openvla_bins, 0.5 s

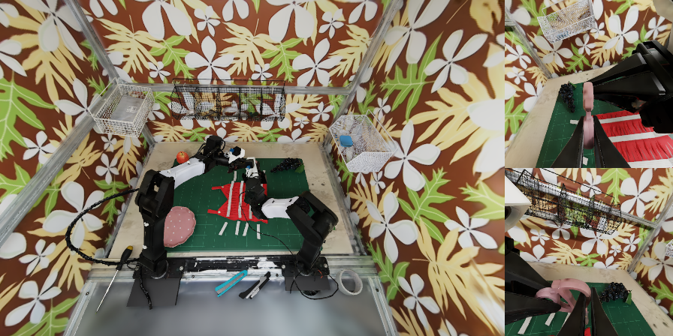R 22 -18 838, 15 -80 58, 96 -1 -26, 9. L -21 -17 860, 96 18 21, -8 90 -43, 9. Camera 880, 2 -60 -80

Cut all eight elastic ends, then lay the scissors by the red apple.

119 125 125 127 139 123 0 120 126 127 126 141 123 0
